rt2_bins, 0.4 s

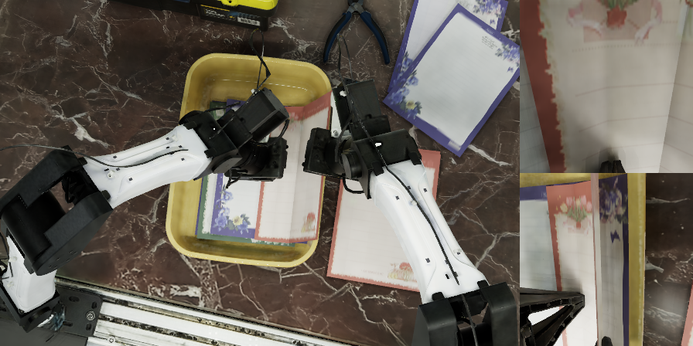R 324 -93 95, 13 36 -92, 8 -93 -35, 0. L 304 -33 25, 6 -47 -88, 8 -88 47, 0. Camera 74 -53 1078, 20 4 -98, 21 -98 0

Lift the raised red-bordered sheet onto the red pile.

0 128 117 153 140 129 129 254 129 137 161 140 129 128 255
